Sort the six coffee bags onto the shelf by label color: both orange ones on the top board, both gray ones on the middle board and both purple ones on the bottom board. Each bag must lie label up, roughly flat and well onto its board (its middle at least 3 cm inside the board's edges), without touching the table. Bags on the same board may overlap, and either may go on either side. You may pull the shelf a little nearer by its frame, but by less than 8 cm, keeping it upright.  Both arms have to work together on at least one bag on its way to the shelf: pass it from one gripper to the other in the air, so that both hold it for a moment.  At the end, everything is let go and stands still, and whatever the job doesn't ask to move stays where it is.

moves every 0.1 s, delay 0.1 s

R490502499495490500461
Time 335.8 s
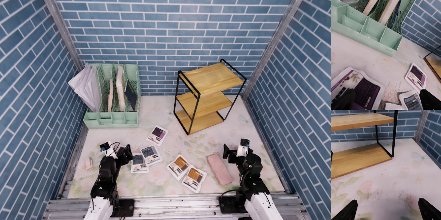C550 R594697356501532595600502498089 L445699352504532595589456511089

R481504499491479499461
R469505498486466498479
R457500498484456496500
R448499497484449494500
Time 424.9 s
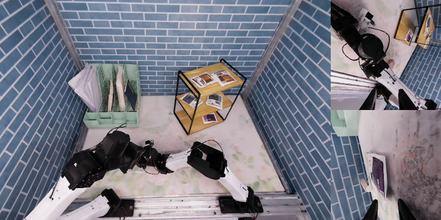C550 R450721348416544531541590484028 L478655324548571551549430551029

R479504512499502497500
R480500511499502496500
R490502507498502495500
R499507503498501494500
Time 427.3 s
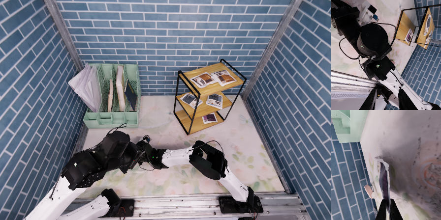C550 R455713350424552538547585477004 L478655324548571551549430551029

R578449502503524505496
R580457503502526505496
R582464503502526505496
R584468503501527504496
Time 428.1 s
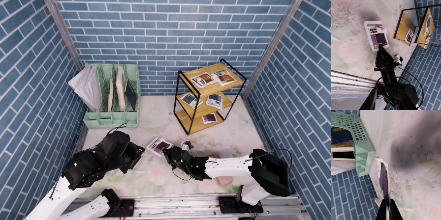C550 R507697347449552568532585458004 L478655324548571551549430551029

R598494503497529498496
R599497504496528498496
R599500504496526497496
R599503508496524497496
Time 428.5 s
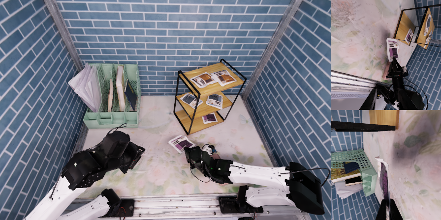C550 R536693349468554578517584449004 L478655324548571551549430551029

R597505510496522496497
R587509519497515496497
R575511526497507496497
R543514542500493497497
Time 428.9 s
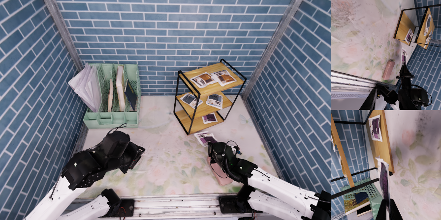C550 R568694357493556583503583444004 L478655324548571551549430551029

R510509557505481499497
R474505570511469502497
R455496577517463505497
R448482584525463509497
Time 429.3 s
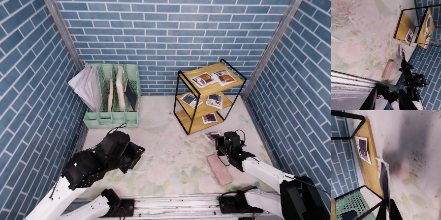C550 R573710372483566574513575436004 L478655324548571551549430551029

R448474588529464511497
R456478575528471510496
R500500500500500500496
R500500500500500500496
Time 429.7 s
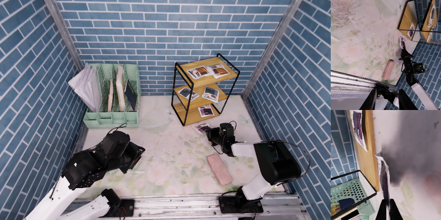C550 R563714389463557574520582447004 L478655324548571551549430551029

R511491482498505498496
R512492482497505498496
R507494490499503499496
R504497496
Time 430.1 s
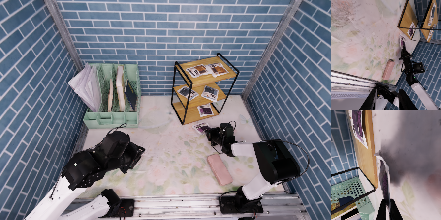C550 R565713386467559574520580444004 L478655324548571551549430551029

R503496497
R502495497
R502495497
R502495498
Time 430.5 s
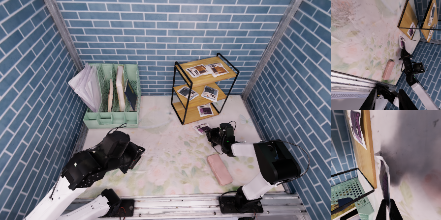C550 R566713385468560574520580444004 L478655324548571551549430551029

R501496499
R500496501
R500497501
R500498501
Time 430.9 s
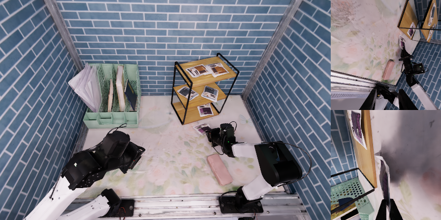C550 R566713385468559574519580444004 L478655324548571551549430551029

R500498501
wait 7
R499490501504500502497 L507509516508509502500
R499481501508500503497 L514518531516518504500
R499473501511500505497 L524528548526528506500
R498468503513499506497 L534526557534538505500
R497467505514499506497 L542521563540542504500
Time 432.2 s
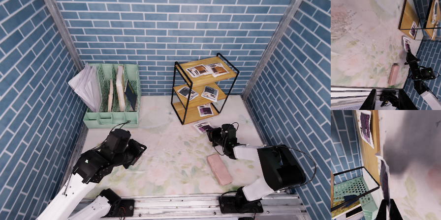C550 R566707384467552579517585450004 L480667335551569551562429534029

R497467506514499506497 L545516566545543503500
R486475526511499504497 L546510565548542502500
R476482545508498503497 L544505565551539500500
R466490566506498501497 L542503564553536499500
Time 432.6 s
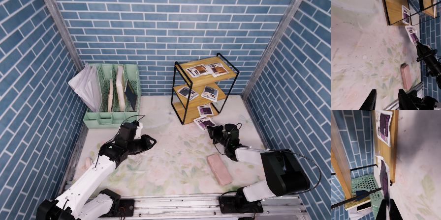C550 R563700389464543583514590459004 L490684353565560546572431489029

R460493574505497500497 L541501564554534498500
R464502571504499499497 L542502564555532497500
R470512566 L541504564556530497500
R481525545 L542502565557528496500
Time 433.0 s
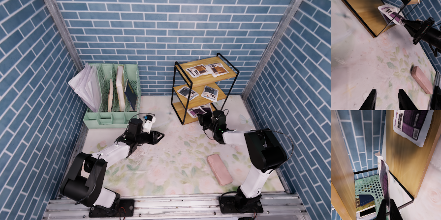C550 R551699412461539583515592464004 L501698371578545543563444445029

R489534527 L544496568559526494500
R496534512 L541490560555522493500
R496529510 L535490548548518494500
R496523510503500501497 L528489533538514495500
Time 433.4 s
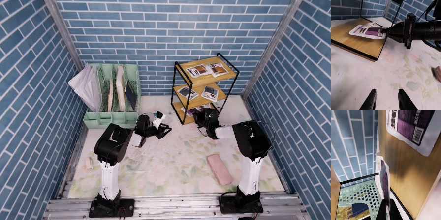C550 R549711417462543582516590460004 L512707392588526540546474415029

R496522509504500501497 L524491524530511495500
R496515508504500501497 L523496518522508496500
R496508507503500501497 L522503514516506497500
R497505505 L518502507511505498500
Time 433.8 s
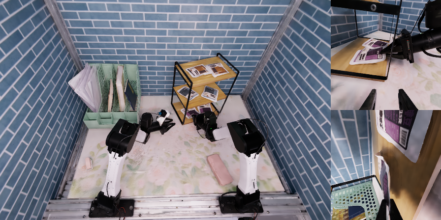C550 R548715418462541583515591462004 L517707400591514539540493409029

R497505504 L512499502508504499500
R497505504 L506496500506503499500
R497505504 L504495500505502499500
R498504504 L504496500504502498500
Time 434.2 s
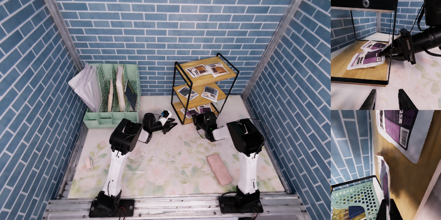C550 R548715419462540583515592463004 L520708401592513538538496408029

R498504502 L504496500503502498500
R499503501 L504497500502502499500
R500503500 L503500499
R500503499 L502502499
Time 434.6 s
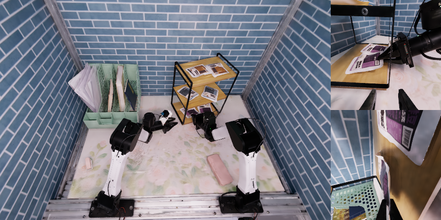C550 R548716420462539584514592464004 L520706401592511537537499407029

R500503499 L501503499
R500503499 L500503500
R501503499
R501503499
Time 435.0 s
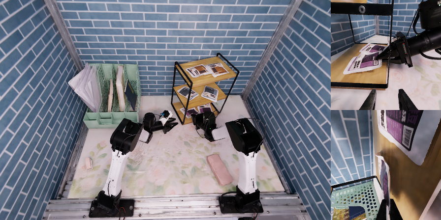C550 R548716420462539584514592464004 L521707401593511536537498407029

R501503499
R501503499
R501503499
R501503499500500499529
R500503499500500499529
R501502499500500499520
R500498500
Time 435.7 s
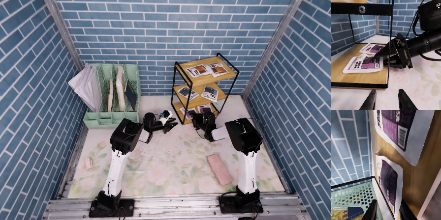C550 R548717419462540583515592463031 L521707401593511536537498407029

R500496500
R500496500
R505496488
R510495476
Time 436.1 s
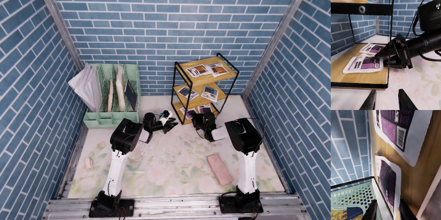C550 R548718419462541583516591462031 L521707401593511536537498407029

R519486460502499499500
R527478451503499498500
R544473466514492482500
R561466488528485467500
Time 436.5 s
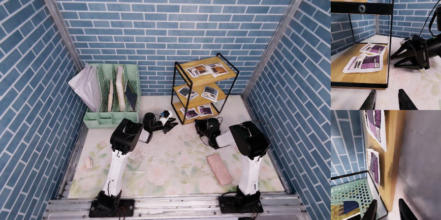C550 R556717403464544582522590461031 L521707401593511536537498407029

R570466509538479454500
R568471513542476445500
R559473515543474439500
R555480516543475436500
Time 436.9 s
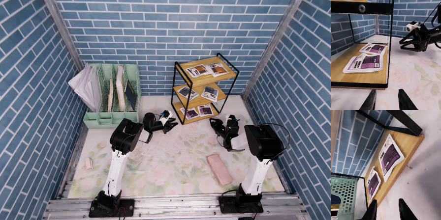C550 R583711408469532590565576495031 L521707401593511536537498407029

R549482521541478437500
R546477527541481439500
R528476530534484450500
R514479531527487461500
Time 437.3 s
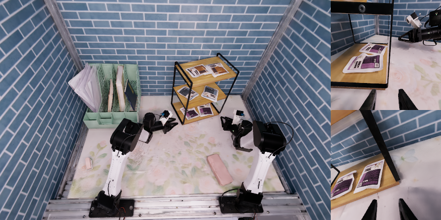C550 R601710416469518593593526526031 L521707401593511536537498407029

R501485519517491476500
R496491508510493487500
R495495500505495494500
R496496500503496497500
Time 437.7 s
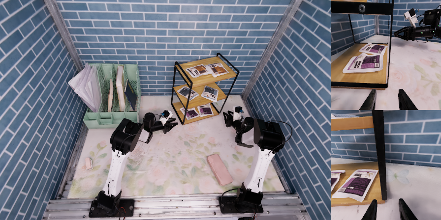C550 R602707421467513593594503533031 L521707401593511536537498407029

R497496500503497499500
R497496500502497500500
R498497500
R499497500
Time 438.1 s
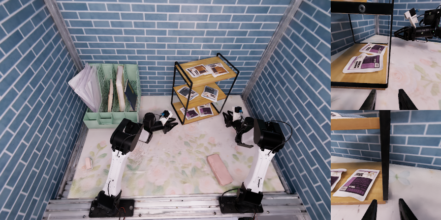C550 R601707421465512593594501535031 L521707401593511536537498407029

hold
hold
hold
hold
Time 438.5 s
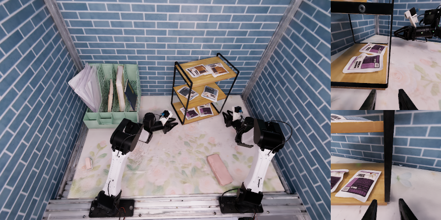C550 R601706421464511593593501536031 L521707401593511536537498407029

hold
R498501508 L510499503
R496501515 L520500506
R495502521500502501500 L528500508
R492505522498502502500 L531506507
R492509522496502502500 L529510507497499501500
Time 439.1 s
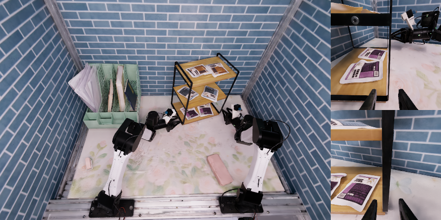C550 R599704427463507592593499538031 L529705403593509535535501406029

R494510522496503502500 L528510509496498501500
R498510515496503502500 L517510507496498501500
R499510507495503502500 L508509504496498501500
R501510502495503502500 L500509502496498501500
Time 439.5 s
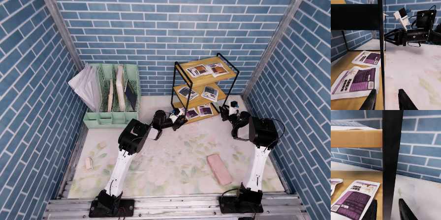C550 R597705432463507592593499538031 L536705404593510534534501406029

R502508501495503501500 L499508502497498500500
R501507501496502501500 L498507502497498500500
R501507500496502501500 L498507502497499500500
R500504500497501501500 L498505501
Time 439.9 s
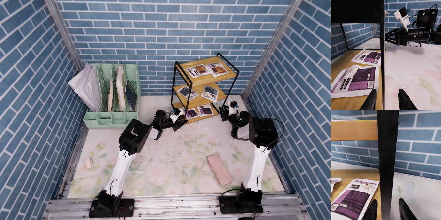C550 R598706432464509593593501536031 L536707405593511535535500406029

R500503500 L499503500
hold
hold
R499498500
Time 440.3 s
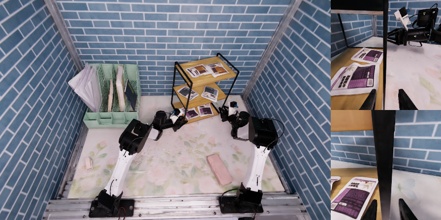C550 R598708432465511593593502535031 L536707405593511535536498407029

R499498500
R499498500
R500498500
R500497500
R500498500
R500498500
R499498500501500500478 L499500502500500500476
R498498499501500500478 L499500504500500500476
R498498499501500500487 L499500504500500500490
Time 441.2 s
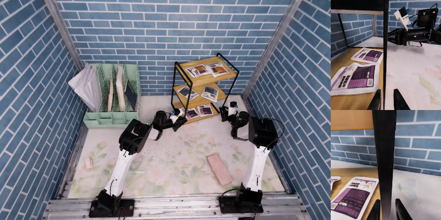C550 R597708432464511593593503536011 L536707405593511536536499407003

R500498499
R500498499
R500498499
R501498498501501500506 L501500499
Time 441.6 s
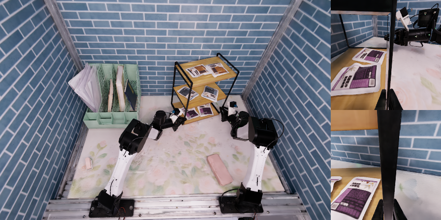C550 R597708432464511593593503536012 L536707405593511535536499407003

R501498496 L502500497
R502498492501500500500 L504500492500498500500
R504498488 L505500487
R506499484500498499500 L506500481500497500500
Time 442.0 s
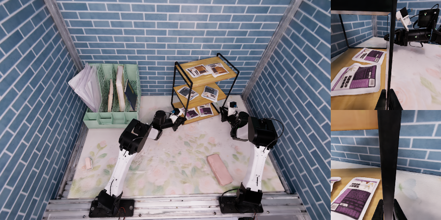C550 R597708431466510593594502534012 L536707405593510536536500407003

R506499480500496499500 L509500474499497501500
R507499477500494499500 L512500467498498501500
R509499475500493499500 L515500462498499501500
R510499475500494499500 L517499460
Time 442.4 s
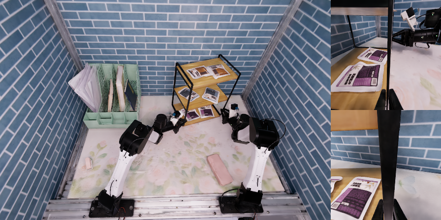C550 R598708426464510593593503536012 L537708401590510543543500410003

R509499475500494499500 L517499460498501501500
R508499478500494499500 L516498462
R507499480500494499500 L515498464498502501500
R505499484500495499500 L513498469
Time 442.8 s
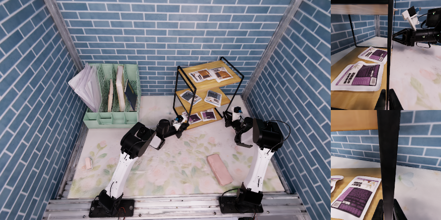C550 R601708421461510592592503539012 L540708394588510546546500411004

R504499487500496499500 L511498473499503500500
R503499490500496499500 L509498477499504500500
R502499492500496499500 L508498479499504501500
R502499493500497499500 L508498480499505501500
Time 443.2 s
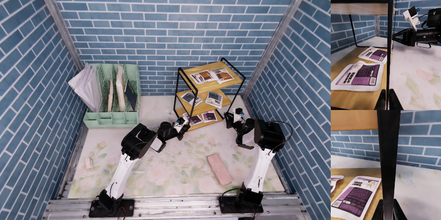C550 R601707419461510591592503539012 L540708392588510547547500412004

R502499493500497499500 L508498481498505501500
R502499493500497499500 L508498481498505501500
R501499494500497499500 L508498481499505501500
R500499496 L507498484499505501500
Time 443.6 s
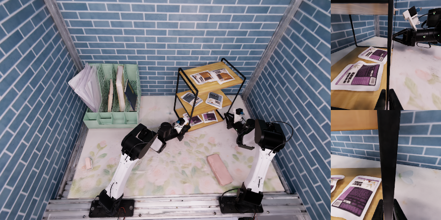C550 R602707418459510591591503541012 L541708390588511547547500412004

L505498488499504500500
L503498492499503500500
R499499501 L503497494500503500500
R499499502 L502498495
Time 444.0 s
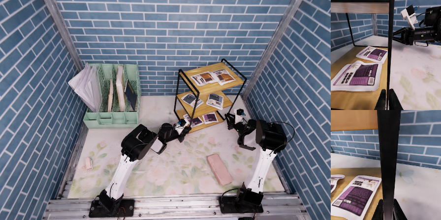C550 R602707417458510590591503542012 L542708389588512545546500411003

R499499502 L502498496
R499499502 L502497496
R500499502 L502498496
R501499502 L502498496
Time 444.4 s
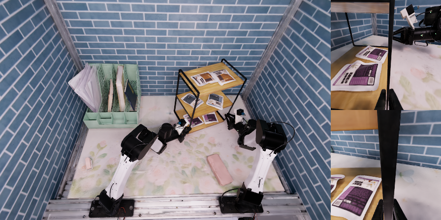C550 R602707417458510590591503542012 L542708388588512545545500411003

R501499502 L502498497
R502499502 L502498497
R501499502 L502498497
R501499502 L501498498
L501498498
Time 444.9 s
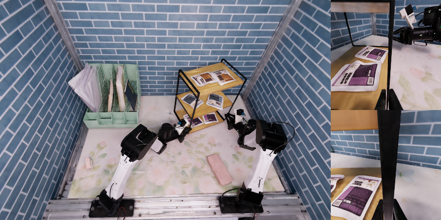C550 R602707417458510590591503542012 L542708388589512544545500410003

L501498499
L501498500
L501498501
L501498500
L501498500
L501498501
L500498501
L500498501
hold
R501499501500500500533 L500498501500500499537
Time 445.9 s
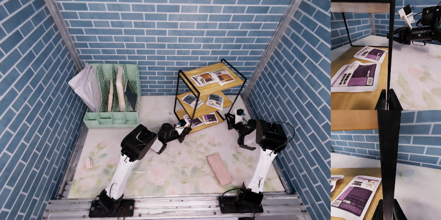C550 R602708417458510590591503542012 L542708388589512543544500410003

R501499501500500500533 L500498501500500499537
R500501499499500501520 L497499507501496500519
R499504497 L490499515501493500500
R498504496498499502500 L490499515501493500500
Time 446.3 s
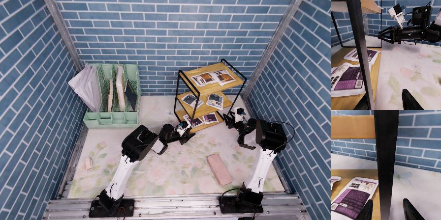C550 R603706418459509591591500541044 L545708383592512537538498407040

R498504496498499502500 L491499515501493500500
R498504496 L493499513501494500500
R499504497 L494499511501494500500
R503502488 L486499505501495500500
R507500481 L479498499501497500500
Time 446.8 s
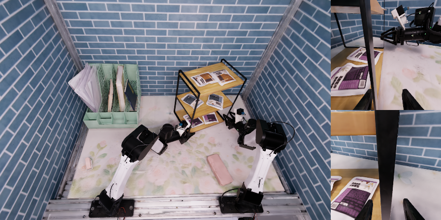C550 R603707417459510591591501541044 L544708385591511541541499409040

R512493469 L468494490
R519483463 L463486485
R520475462504499499500 L463477483
R517472464504498498500 L467473482502503499500
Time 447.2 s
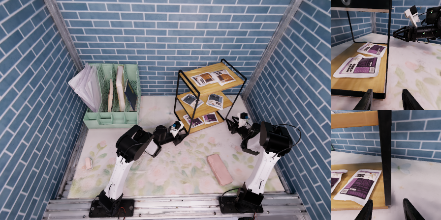C550 R608706406461513591592505539044 L531706382588513545545497411040

R507480477504496498500 L482481486502503499500
R501490488502496499500 L494492490502504500500
R497501496500496499500 L502503493500504501500
R497504497 L502509494499504502500
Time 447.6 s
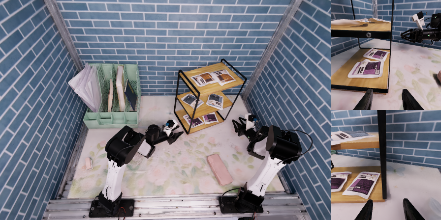C550 R611699401460509591592503540044 L526699380589509545546499411040

R498504498 L502509494499503502500
R498505498 L503509494499503502500
R499504499 L502509495499502502500
R499504499 L501508497
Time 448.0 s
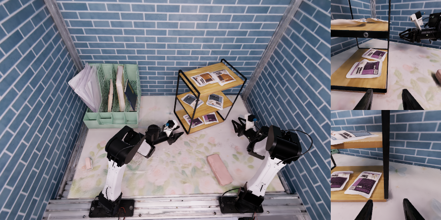C550 R610700401458510590591502542044 L526699380589509544544500410039

R500504499 L500508498
R500503500 L500507499
R501503500 L500507499
R501502500 L500506500
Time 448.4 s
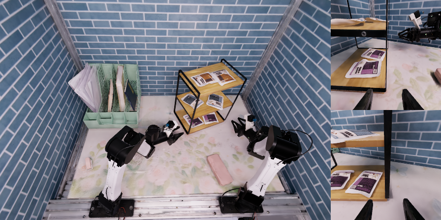C550 R610700400458510590591502542044 L526699379590510543543500410039

R501502500 L500505500
L500503500
hold
hold
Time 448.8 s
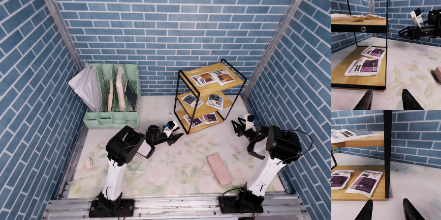C550 R610700400458510590591502542044 L526701379590511543543499410039

hold
hold
hold
hold
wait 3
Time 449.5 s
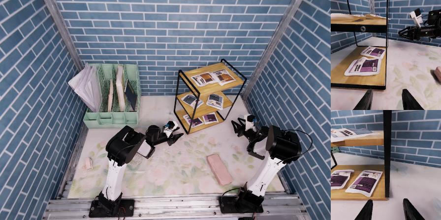C550 R610701400458510590591502542044 L526701379590511543543499410039

hold
hold
hold
hold
